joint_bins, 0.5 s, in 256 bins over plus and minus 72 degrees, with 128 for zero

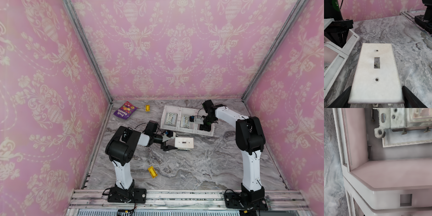R joints 18 126 96 -51 -12 -61, 420 -134 37, 7 24 -97, 98 -19 2, 5. L joints -19 106 43 18 63 49, 289 47 81, 0 -94 -33, -100 3 -9, 70. Camera -134 88 897, 65 5 -76, 5 -100 -3

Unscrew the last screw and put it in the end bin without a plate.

128 128 128 128 127 127 55 125 113 120 150 130 121 130
